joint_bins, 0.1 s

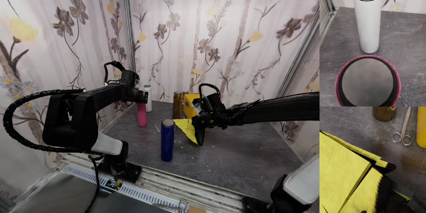R joints 52 84 51 -9 12 10, 276 -1 145, 60 45 -66, 60 -80 1, 9. L joints 8 55 45 -22 0 -1, 322 345 229, 84 12 -53, 13 -99 -1, 101. Camera -283 25 536, 84 25 -48, 29 -96 0

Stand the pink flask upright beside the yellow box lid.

128 128 128 128 128 128 0 128 133 121 141 128 127 255
